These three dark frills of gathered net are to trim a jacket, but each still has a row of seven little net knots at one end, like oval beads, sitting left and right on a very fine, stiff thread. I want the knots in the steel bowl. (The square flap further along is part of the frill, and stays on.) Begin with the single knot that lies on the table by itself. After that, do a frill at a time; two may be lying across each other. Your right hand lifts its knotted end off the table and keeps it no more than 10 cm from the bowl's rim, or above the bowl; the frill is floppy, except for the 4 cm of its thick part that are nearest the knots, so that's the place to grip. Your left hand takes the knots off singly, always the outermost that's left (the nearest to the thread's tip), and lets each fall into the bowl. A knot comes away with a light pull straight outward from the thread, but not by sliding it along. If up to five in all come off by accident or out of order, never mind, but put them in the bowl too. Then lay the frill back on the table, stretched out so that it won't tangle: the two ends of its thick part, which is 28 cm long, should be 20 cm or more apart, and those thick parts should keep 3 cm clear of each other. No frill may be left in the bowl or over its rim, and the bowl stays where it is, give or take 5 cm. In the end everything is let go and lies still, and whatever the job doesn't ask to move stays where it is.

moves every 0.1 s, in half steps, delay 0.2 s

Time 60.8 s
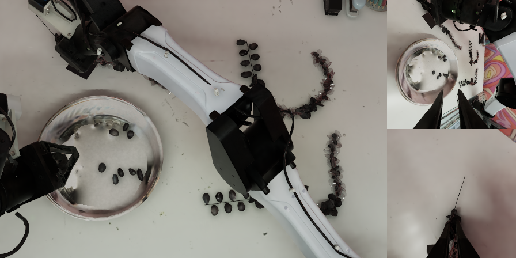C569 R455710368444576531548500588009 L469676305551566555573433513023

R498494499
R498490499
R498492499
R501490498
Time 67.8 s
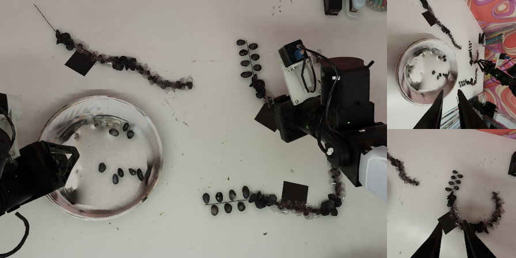C569 R552697338471575559590499544035 L469676305551566555573433513023

R479528548
R481498547511504502500
R485488550515504503500
R486488544512504503500
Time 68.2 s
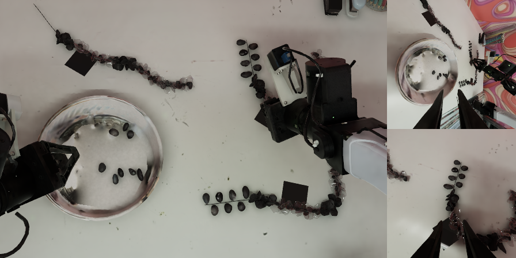C569 R550708341472579555589501545035 L469676305551566555573433513023

R488496537509504501500
R488498533506504502500
R489496531506504502500
R491496532506504502500
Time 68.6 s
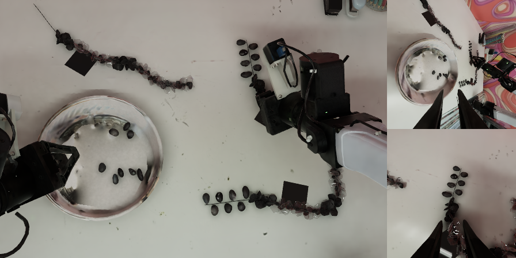C569 R548709345472577557589500545035 L469676305551566555573433513023

R491496530506504502500
R491496530506504502500
R493494522504504500500
R495494516
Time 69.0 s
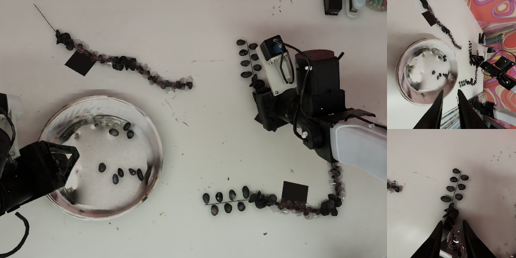C569 R547710348471576558590500545035 L469676305551566555573433513023

R498494511
R498494511
R496494509
R496494509
R497494508
R498496506
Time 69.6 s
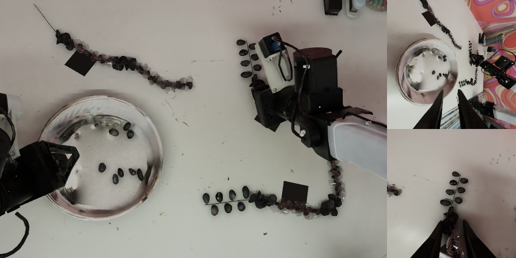C569 R547710349472576559590500544035 L469676305551566555573433513023

hold
hold
hold
hold
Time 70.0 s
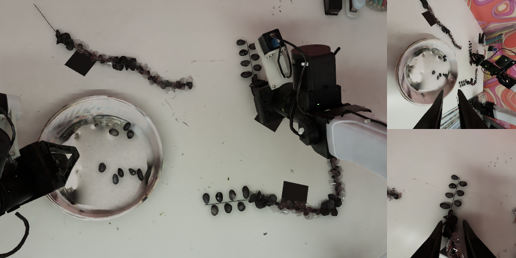C569 R547710350472575560590499543035 L469676305551566555573433513023

R501508498500500500485
R501516498500500500485
R501514498500500500470
R500508500500500500478
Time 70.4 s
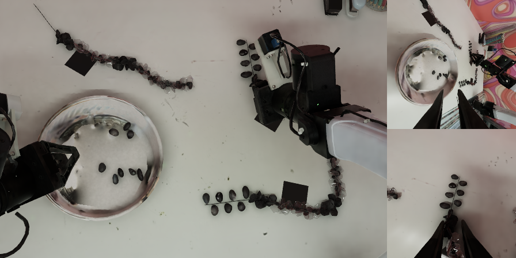C569 R547710350473576559590499543021 L469676305551566555573433513023

R502508497500500500490
R503508495498500499490
R503508495498500499490
R491476466503478502490
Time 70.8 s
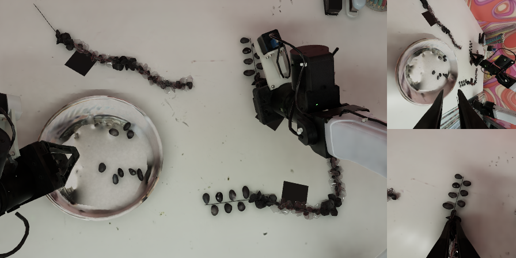C569 R547710350472575560590499543010 L469676305551566555573433513023

R482444436509458504490
R470418410515436507490
R462396407521424509490
R455398407523418508490
R453416396519414503490
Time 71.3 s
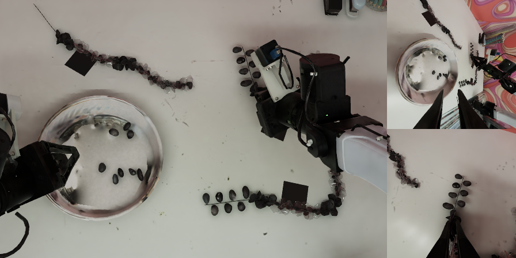C569 R544700341458571557579498561010 L469676305551566555573433513023

R448428385517412499490
R444428383517412499490
R434424391520412499490
R425416399523412501490
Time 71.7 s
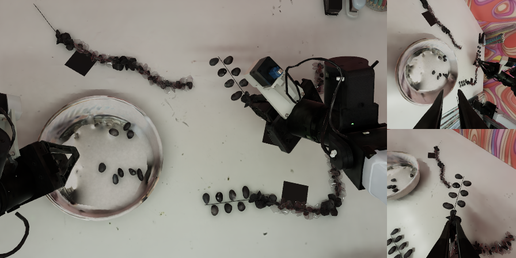C569 R538688328439566543551491586010 L469676305551566555573433513023

R407446423524412499490
R399478447525414497490
R398514477527416496490
R401534498527420496490
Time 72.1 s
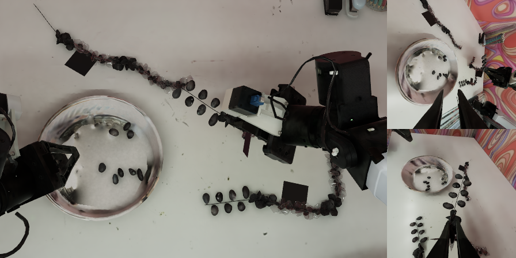C569 R524679318426564523512479597010 L469676305551566555573433513023

R408528510531424496490
R410518514533426497490
R420504506531434501490 L508510503
R432500499526442500490 L516520508
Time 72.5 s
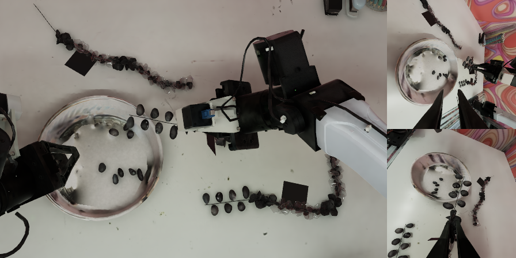C569 R509688321427568502474470592010 L469676305551566555573433513023

R461496487513462501490 L516518508
R483492482505476503490 L513508506
R499492480500486504490 L507496504
R501490484498490503490 L505494503506498499500
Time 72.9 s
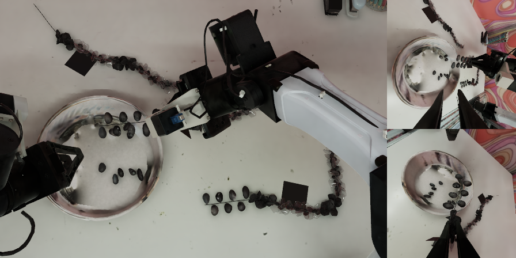C569 R501690322428570494455460580010 L470680305551568553574434514023

R500488486497492505490 L503496502
R500488486497494505490
R498488489497496505490
R498488492497496505490
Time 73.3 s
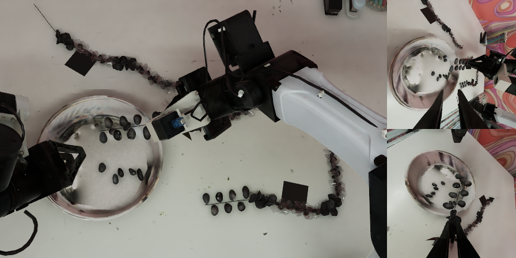C569 R501690321429570492453460579010 L471679306551567555573433514023

R499490494
R498492499
R500494500
R499496502
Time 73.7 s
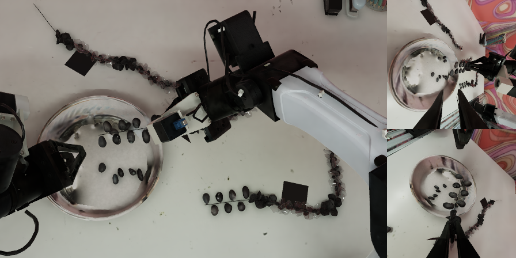C569 R501689320428568490452461579010 L471679306550566556573433514023

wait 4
L514514511498502499500
L524526522
L531534529498504499500
L531528529
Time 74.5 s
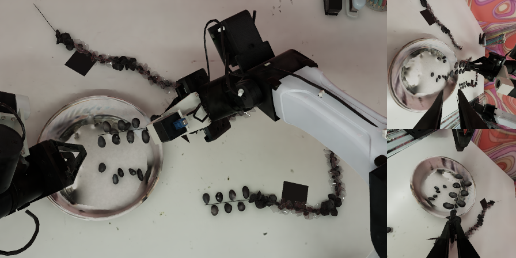C569 R500689320427568489452461579010 L472680307551566556573433513023

L529518526
L525502523504504493500
L521504518503504495500
L517508514
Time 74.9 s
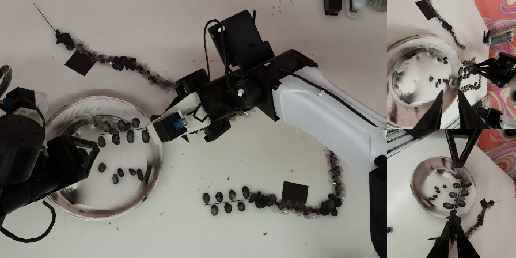C569 R500689320427568489452461579010 L476686311551568554574434514023

L516510512
L515512510
L516514508
L513510506
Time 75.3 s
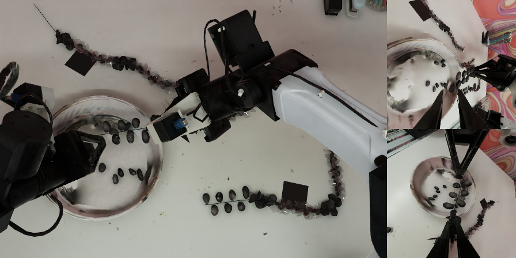C569 R500689320427568489452461579010 L478687313551567554573433513023

L509508504
L506504502
L504504500
L504506500
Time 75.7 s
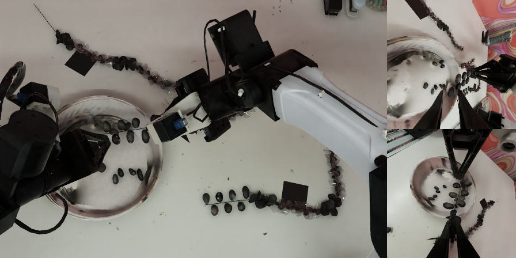C569 R500689320427568490452461579010 L479688313552566554573433512023

L503506499
L503506499
hold
hold
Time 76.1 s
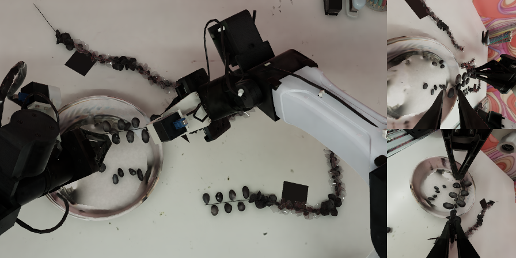C569 R500689320427568490452461578010 L479688313552566554573433512023

hold
hold
hold
L500500500500500500476
L500500500500500500476
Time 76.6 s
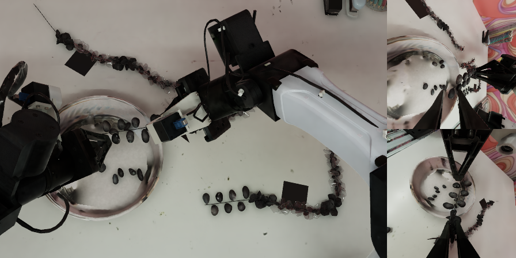C569 R500689320427568490452461578010 L479688313552566554573433512023

L500500500500500500492
L500500500500500500494
L500500500500500500494
L500500500500500500494
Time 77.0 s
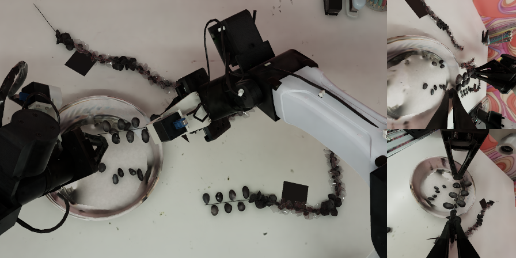C569 R500689320427568490452461578010 L479688313552566554573433512006

L501506487
L506512473
L506516461
L504512460
L499498476503494499494
L495492485506492499494
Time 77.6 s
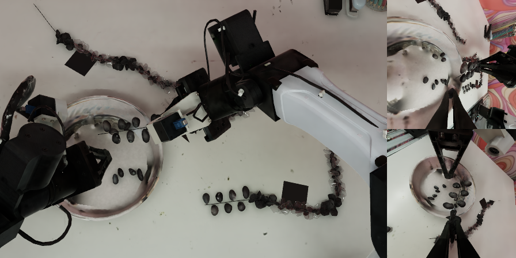C569 R501689320427568490452461578010 L481692307554568550574433511006

L476468489506506506522
L455448488504520512522
L456446491503524514517
L465440511502532516500
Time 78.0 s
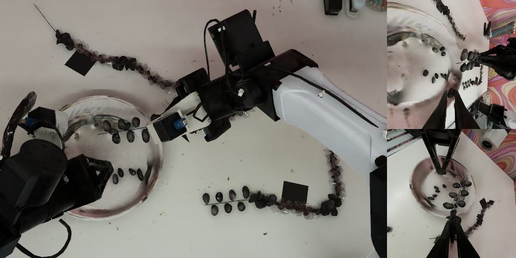C569 R501689320427568490452461578010 L479690304554567551574434510026

L473448523500540519500
L473450535499544521500
L496466540499552521500
L516488534499558521500
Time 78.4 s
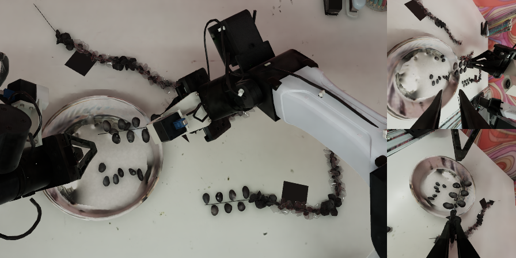C569 R501689320427568490452461578010 L473680312555570546578438501027

L521502518498548518500
L522514507500542514500
L521512501502536511500
L522512507503532509500
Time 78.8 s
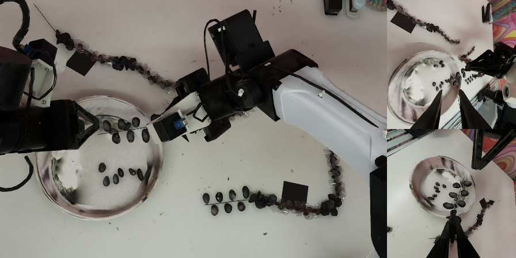C569 R501689320427568490452461578010 L476680317557576532582445485027

L521510509505528508500
L514500504504522505500
L515496503505516503500
L515496503504512500500
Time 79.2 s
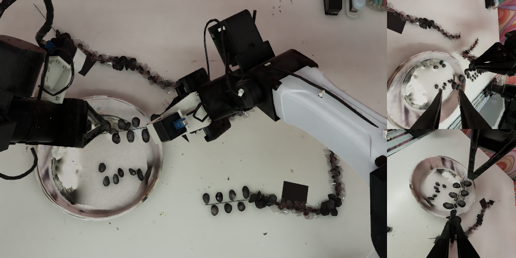C569 R501689320427568490452461578010 L478684319556579525582449476027

L517498504503508499500
L516500508503506499500
L517500511504506498500
L514498511504504498500
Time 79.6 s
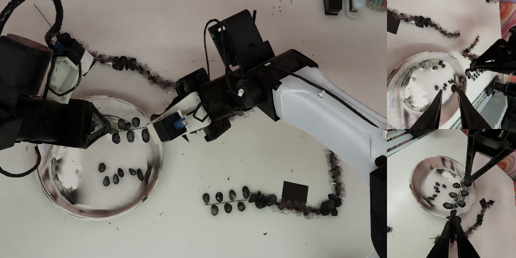C569 R501689320427568490452460578010 L479686319556579523582449474027

L511492509504504498500
L508490505
L508488503
L508490503
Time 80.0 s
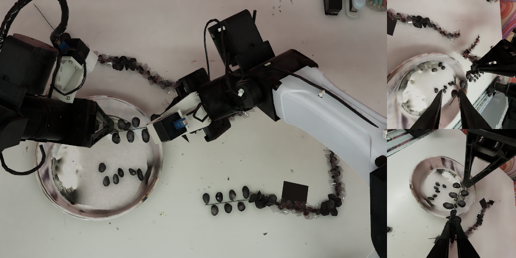C569 R501689320427568490452460578010 L480687320557579523582449473027

L508490503
L505490503
L505490503
L502494501
hold
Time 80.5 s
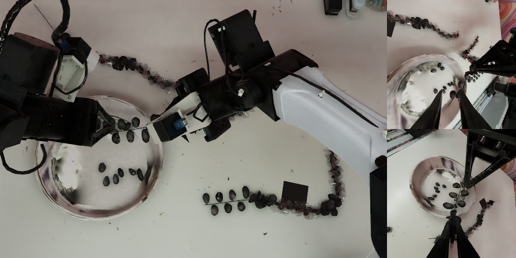C569 R500689320427568490452460578010 L481686321557578524581449472027

hold
hold
L498502499499500502472
L498502499499500502472
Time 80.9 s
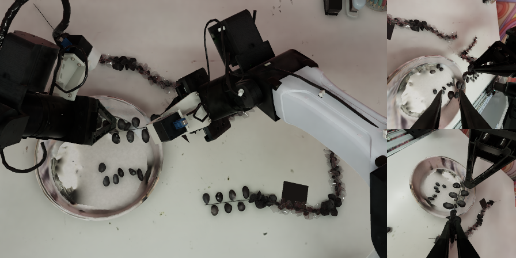C569 R500689320427568490452460578010 L481685321558578524581449471027

L498502499499500502490
L498500499500500500494
L498500499500500500494
L498500499500500500494
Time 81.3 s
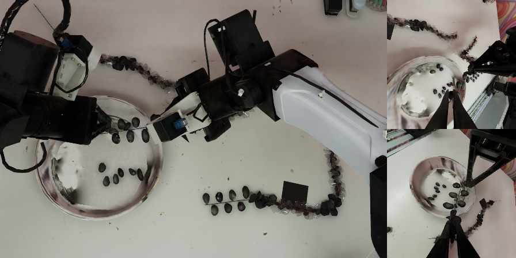C569 R500689320427568490452461578010 L481686321558578524581449470006

L497496512
L493490526
L493484536
L491480544
L488480537
L488484523
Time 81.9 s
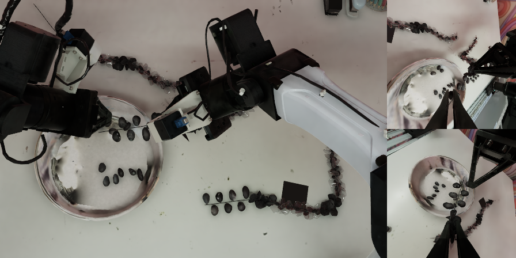C569 R501689321427568491453460579010 L481684325558578523581449470006

L473476490499486494522
L462462466498472489522
L461460461499470487516
L474470445500466486500
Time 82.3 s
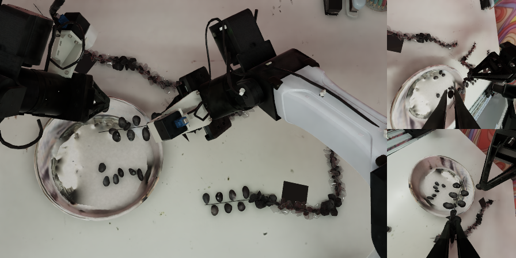C569 R501689321427568491453460579010 L479681326558578525581448472027

L484492435497462486500
L490514422494458487500
L513522442496452483500
L528526475500446481500
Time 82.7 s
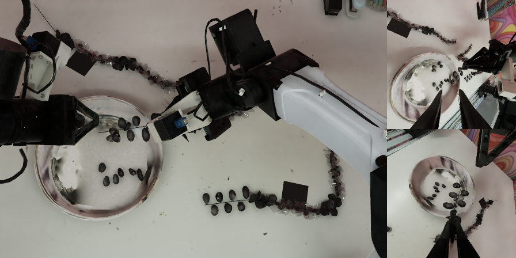C569 R501689320427568490453460579010 L476678314559574532581443484027

L524526503502450482500
L517524530504450483500
L512512544508454484500
L511512545510458485500
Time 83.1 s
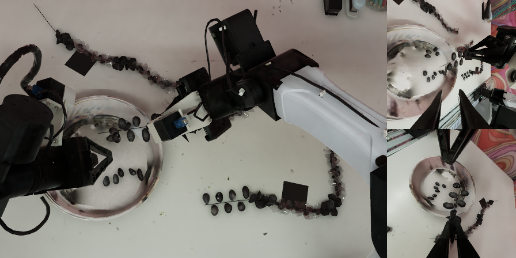C569 R501689320427568490452461579010 L481684306557572539579439499027

L512514536506464487500
L504510531506472490500
L503506528505478492500
L501508524506484494500
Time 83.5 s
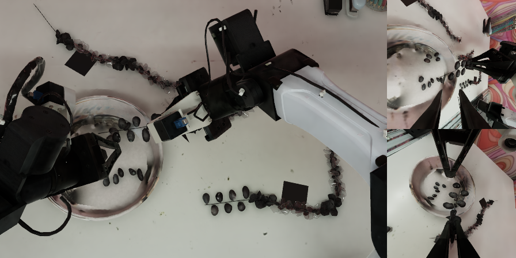C569 R501689320427568490452461579010 L484686310554570547576435509027

L503512518505488496500
L504514517505490496500
L503516514504490498500
L501514513504490498500
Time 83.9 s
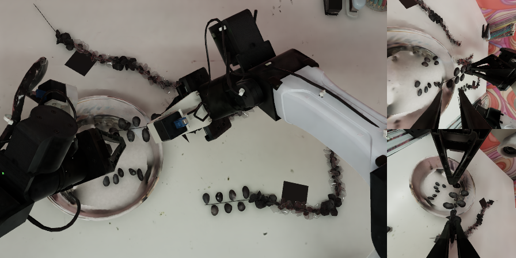C569 R501689320427568490452461579010 L485687313554568550574434510027

L498508511504492498500
L495504508504492498500
L493504507504492498500
L493506507504492498500
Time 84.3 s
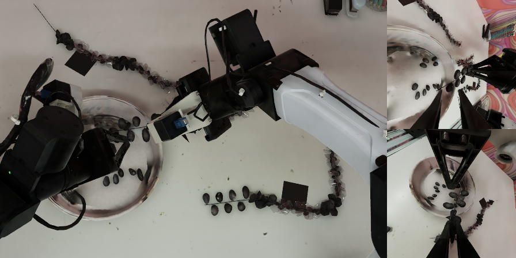C569 R501689320427568490452461579010 L486689313554568550574434510027

L491506506503492499500
L492504505503492499500
L497500505503494499500
L498498503
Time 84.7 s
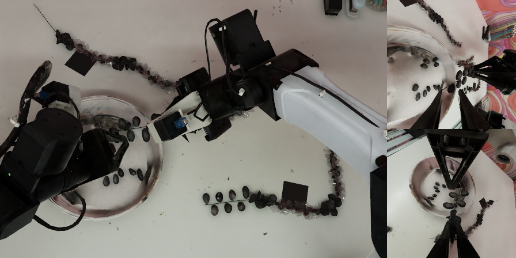C569 R501689320427568490452461579010 L485689314553567552574433512027

hold
hold
hold
hold
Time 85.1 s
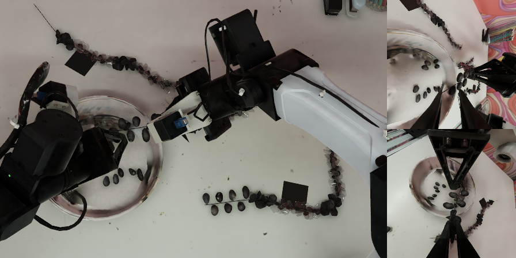C569 R501689320427568490452461579010 L485689314552567554573433512027

L501500498500502500472
L501500498500502500472
L501500498500502500490
L499500497500500500494
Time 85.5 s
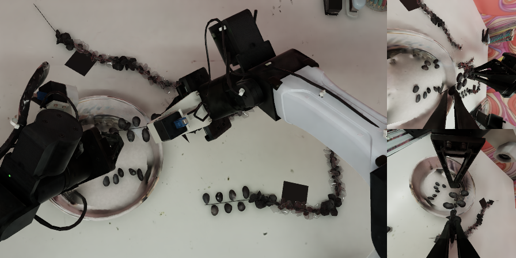C569 R501689320427568490452461579010 L485689314552566554573433512006

L498500499500500500494
L498500499500500500494
L503506485
L504512472
L506516461
L508516462
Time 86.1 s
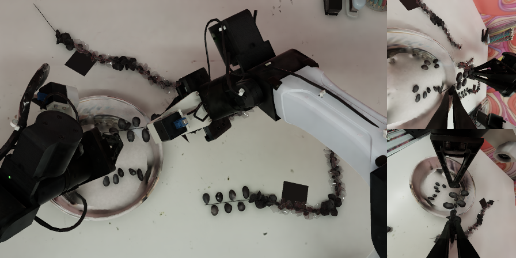C569 R501689320427568490452461579010 L485690312552567553574433511006

L502504475
L500496486502494497494
L479468491502508504522
L460448491501522510522
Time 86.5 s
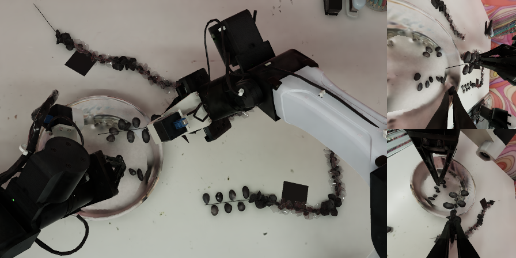C569 R501689320427568490452461579010 L486693306553567552574434511006

L462448490500526512517
L471444512500532514500
L479454525495540518500
L477454540494542520500
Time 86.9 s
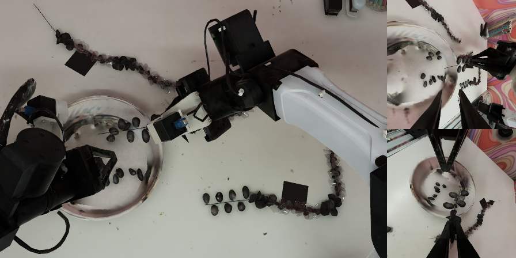C569 R501689320427568490452461579010 L481684307555567550576435504027

L499472547494552520500
L520494539494558520500
L526512522494550517500
L528522508496544514500
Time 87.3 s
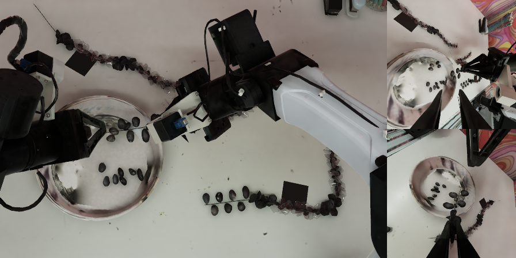C569 R501689320427568490452461579010 L479678318555573540581443492027

L524520503499538509500
L525518509500532507500
L522516510500528507500
L517506506501522503500
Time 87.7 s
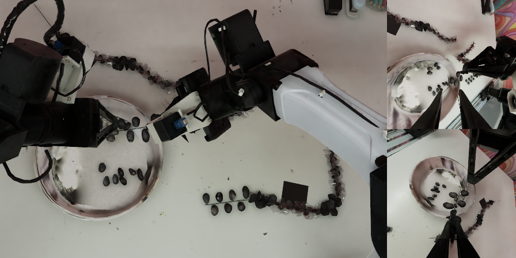C569 R501689320427568490452461579010 L483683319556578528583448478027

L517502506500516500500
L516504505499510497500
L519506507499508497500
L519506512499506497500
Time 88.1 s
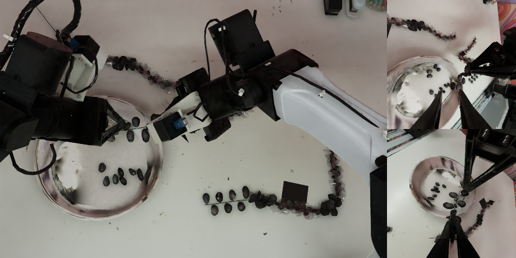C569 R501689320427568490452460579010 L484685320556579524582450473027

L520506513499506497500
L520502510502506497500
L518496509502504497500
L515492510503504495500
